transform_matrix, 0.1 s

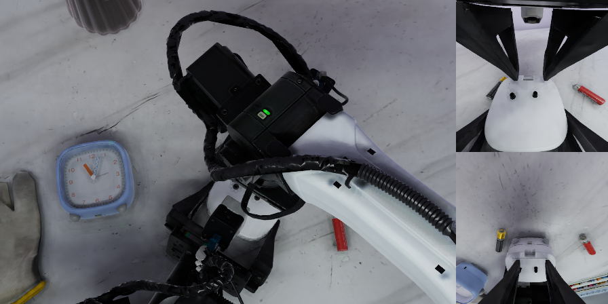R 260 -37 60, -1 0 -100, -50 -86 1, 36. L 221 -11 21, 81 -47 -36, -49 -87 2, 91. Camera 154 0 753, 19 1 -98, 4 -100 0
right matrix: 0.865 -0.502 -0.014 0.260 -0.502 -0.865 -0.002 -0.037 -0.011 0.009 -1.000 0.060; gripper: 0.036
left matrix: 0.324 -0.494 0.807 0.221 -0.162 -0.869 -0.467 -0.011 0.932 0.021 -0.361 0.021; gripper: 0.091

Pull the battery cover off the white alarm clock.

right matrix: 0.871 -0.492 0.002 0.264 -0.492 -0.871 0.013 -0.036 -0.004 -0.012 -1.000 0.046; gripper: 0.035
left gripper: 0.078
